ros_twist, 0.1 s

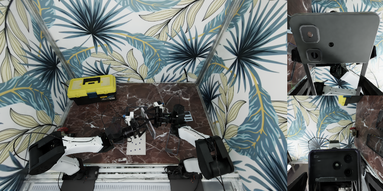R 254 -82 222, 8 100 -1, -5 -1 -100, 93. L 205 -82 224, 40 -92 -1, 1 0 100, 82. Camera -110 -61 878, 62 -1 -78, -1 -100 0

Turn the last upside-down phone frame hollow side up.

right_twist: {linear: {x: 0.000, y: 0.000, z: 0.000}, angular: {x: 0.00, y: 0.00, z: 0.00}}
right_gripper: {position: 0.093}
left_twist: {linear: {x: 0.000, y: 0.000, z: 0.000}, angular: {x: 0.00, y: 0.00, z: 0.00}}
left_gripper: {position: 0.072}
